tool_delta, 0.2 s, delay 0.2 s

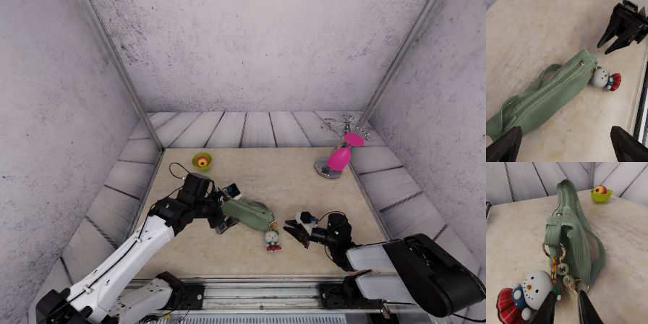R 173 711 283, -87 27 41, 43 3 90, 21. L -48 593 293, 65 70 30, 42 1 -91, 86. Camera 803, -1 75 66, 100 1 0

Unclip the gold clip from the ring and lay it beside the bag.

R504490500505502497499 L512552519482498517500
